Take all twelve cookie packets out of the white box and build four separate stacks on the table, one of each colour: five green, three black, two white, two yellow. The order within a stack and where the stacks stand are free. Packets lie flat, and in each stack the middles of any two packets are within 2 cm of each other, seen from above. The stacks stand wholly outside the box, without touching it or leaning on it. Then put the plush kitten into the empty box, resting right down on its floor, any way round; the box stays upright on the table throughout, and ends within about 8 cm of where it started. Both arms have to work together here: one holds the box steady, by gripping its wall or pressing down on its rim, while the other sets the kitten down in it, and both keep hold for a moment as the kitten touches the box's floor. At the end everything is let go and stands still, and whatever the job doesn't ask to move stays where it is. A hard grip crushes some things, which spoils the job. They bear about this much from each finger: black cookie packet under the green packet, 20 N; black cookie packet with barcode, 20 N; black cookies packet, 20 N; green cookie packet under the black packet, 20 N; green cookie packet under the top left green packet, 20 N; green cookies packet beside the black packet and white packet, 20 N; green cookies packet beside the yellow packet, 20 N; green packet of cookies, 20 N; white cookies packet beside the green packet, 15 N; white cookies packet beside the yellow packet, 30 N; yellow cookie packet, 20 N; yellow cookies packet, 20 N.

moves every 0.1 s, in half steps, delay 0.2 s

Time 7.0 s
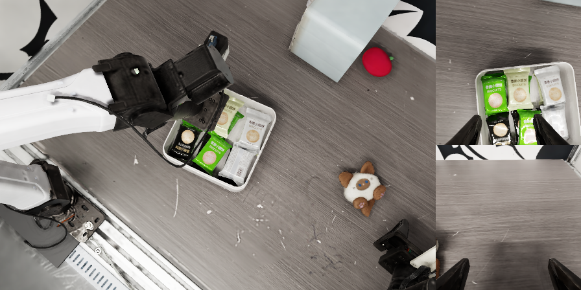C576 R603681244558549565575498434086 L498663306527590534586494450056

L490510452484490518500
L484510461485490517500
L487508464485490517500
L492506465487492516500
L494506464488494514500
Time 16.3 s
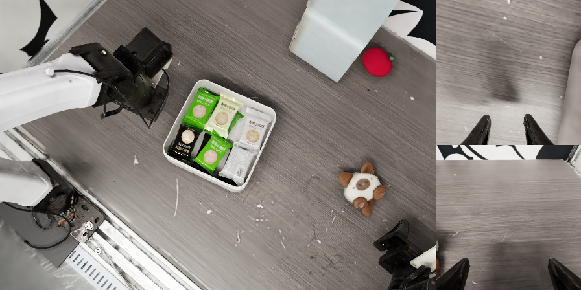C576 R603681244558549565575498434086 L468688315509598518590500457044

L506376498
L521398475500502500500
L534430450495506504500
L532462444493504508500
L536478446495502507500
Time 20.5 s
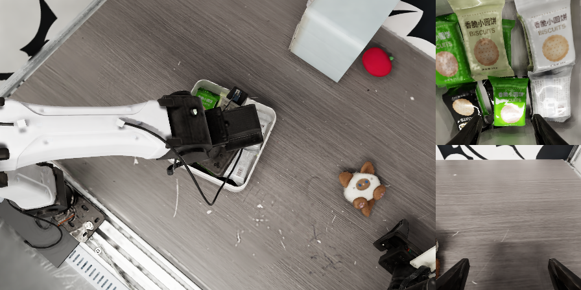C576 R603681244558549565575498434086 L501679288511598517583501444055

L499526498
L499524498
L497526497
L496528498
L495526497
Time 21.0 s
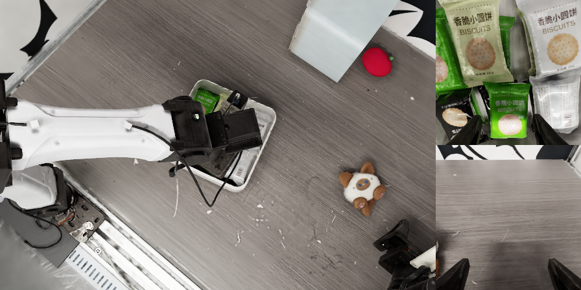C576 R603681244558549565575498434086 L501683288511598517583500444055

L495520497
L495514497
L493512498
L493512498
L493508498498502501495
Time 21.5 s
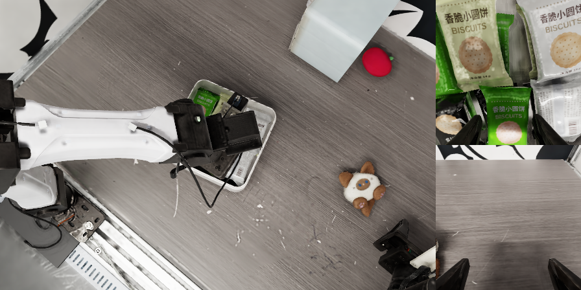C576 R603681244558549565575498434086 L501685288512598517583500444055

L497504500498502501495
L499502498500502500494
L499502498500502500494
L499502498500500500494
L500500500500500500494
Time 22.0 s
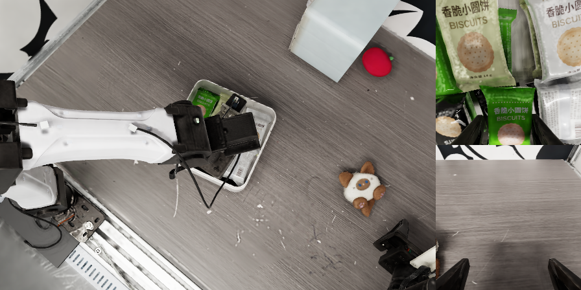C576 R603681244558549565575498434086 L501686288511598517583500444046

L500498500500500500494
L500498500500500500494
L500498500500500500494
L500498500500500500495
hold
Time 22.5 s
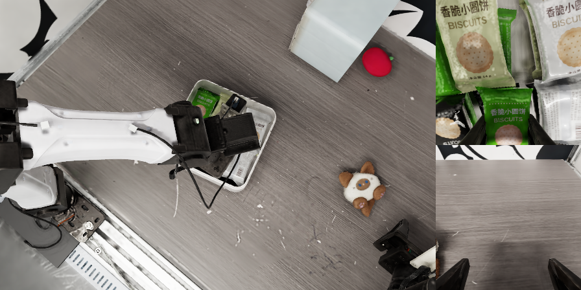C576 R603681244558549565575498434086 L501686288512598517583500444038

hold
hold
L500498500500500500507
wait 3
L501464502
L503430503
L497396512
L489378522
L458402534499498498500
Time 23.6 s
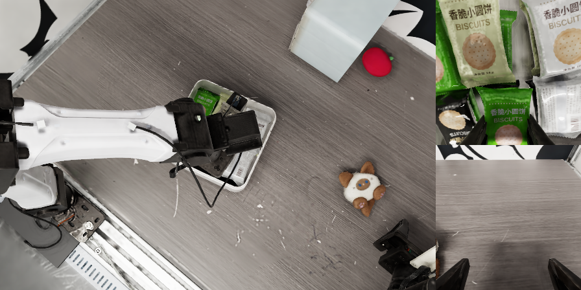C576 R603681244558549565575498434086 L502680288511598517583500444037

L432436547497494503500
L427466543497494505500
L427484540497496505500
L426494539495498504500
L432498539497498503500
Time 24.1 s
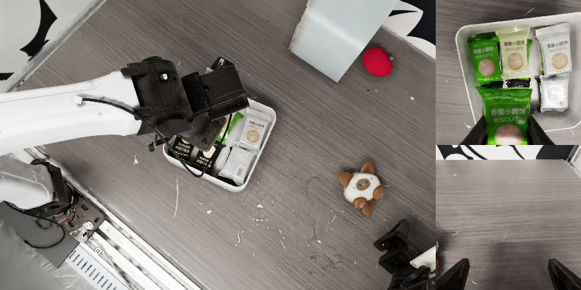C576 R603681244558549565575498434086 L493666297511598518586499449037

L434496543497496500500
L437496543499498498500
L442498539499498498500
L440506540500498497500
L440514540499498496500
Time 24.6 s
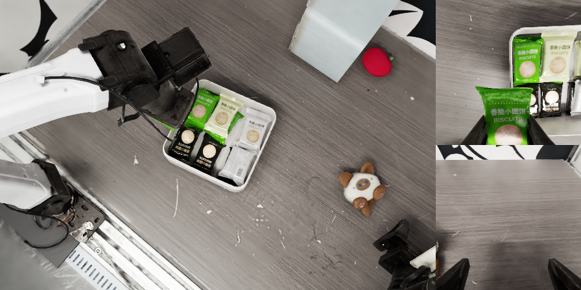C576 R603681244558549565575498434086 L478666307508598518590501455037

L447518540
L469538532501502494500
L489552522504506492500
L497560515504508492500
L505538516504506492500
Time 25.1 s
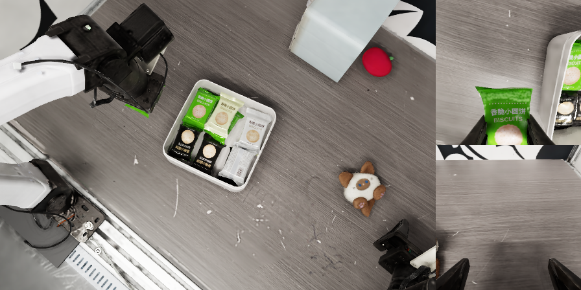C576 R603681244558549565575498434086 L467673313505599516591502459037

L515530519505504491500
L517530517505504491500
L510538510502502493500
L509534508502502493500
L510526510502500493500
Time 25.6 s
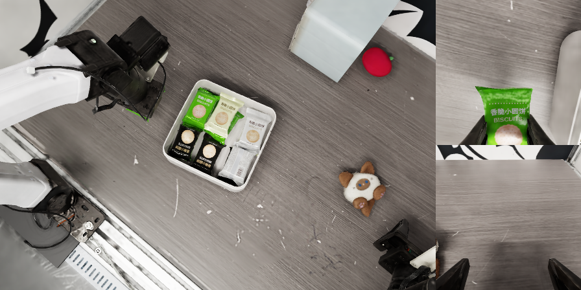C576 R603681244558549565575498434086 L466681314506598516590502457037

L510522510502500493500
L509522508502500493500
L508522507
L507522505
L508518507
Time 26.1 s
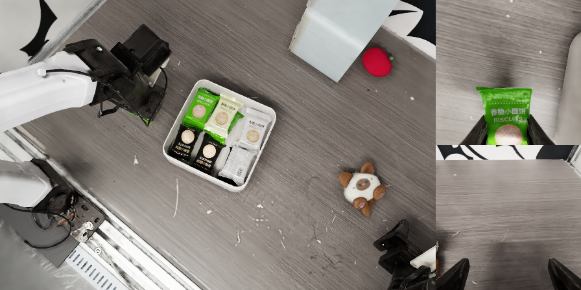C576 R603681244558549565575498434086 L466685314507598517590501457037

L508512507
L505506506
L505504506
L504504505
L504506502
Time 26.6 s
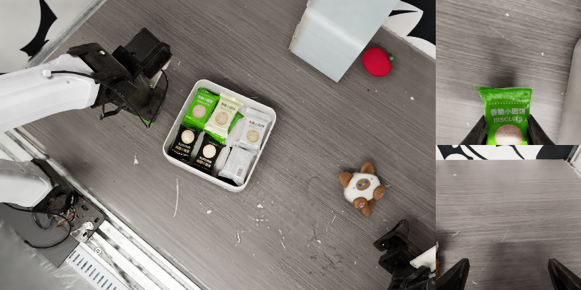C576 R603681244558549565575498434086 L467687314508598518590501457037

L504504502
L503504500
hold
hold
hold
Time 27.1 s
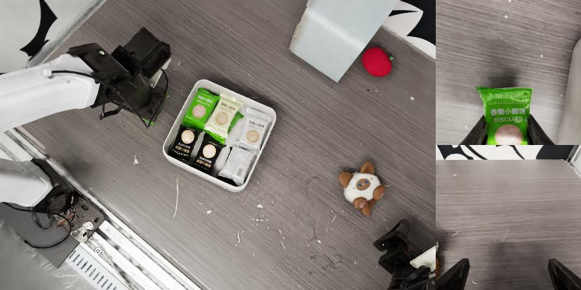C576 R603681244558549565575498434086 L467688315510598518590499457037

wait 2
L497514500
L497526500
L499524498498500501518
L503510503500500500518
L508498507503500497511
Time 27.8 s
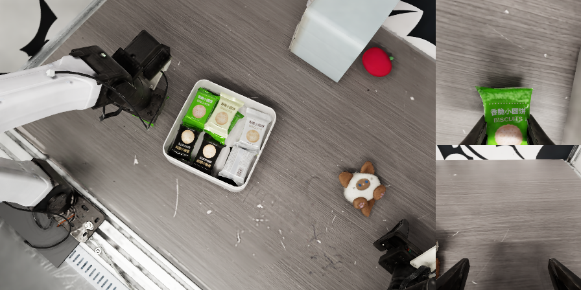C576 R603681244558549565575498434086 L466691314508598516590500457044

L505496506
L504496505
L503496503
L501464502
L501434502
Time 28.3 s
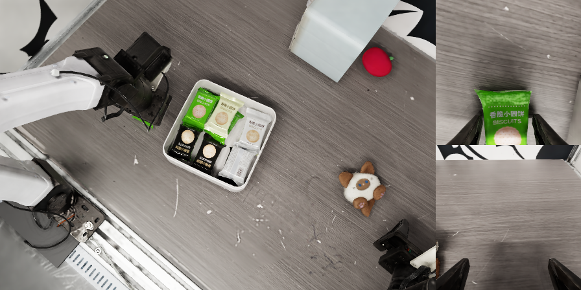C576 R603681244558549565575498434086 L467691315509598517590499457054

L503398503
L503378503
L517388492498500501495
L529406479497500505495
L547442470493500508494
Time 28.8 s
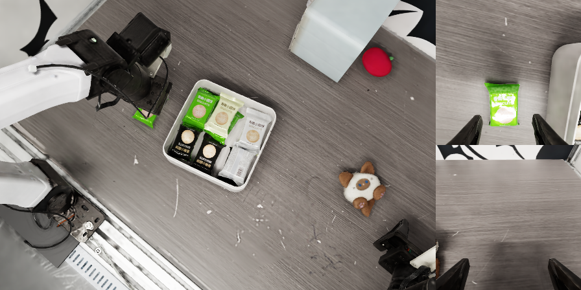C576 R603681244558549565575498434086 L470674317512597520590497457053

L562472466493498508494
L550494476495494509494
L555498482498490507494
L564496487501490504494
L562492491503490503494
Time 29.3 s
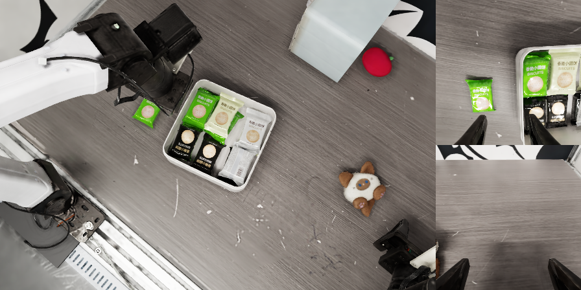C576 R603681244558549565575498434086 L482668312511598516588498453042

L567498490503490503494
L569502491504490502494
L562502491504492502494
L557520491504492502494
L550528496503492500494
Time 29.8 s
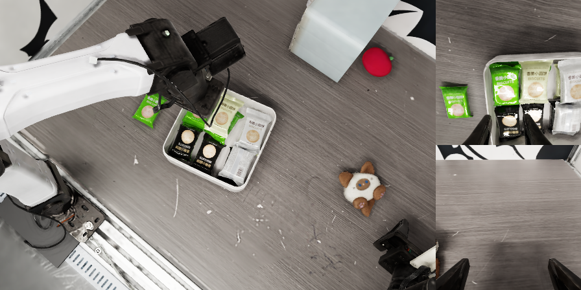C576 R603681244558549565575498434086 L497670309510598516589499454031

L550534496504492499494
L538520500506492498494
L527516504507494497494
L518516509507494497494
L512522508506494498494
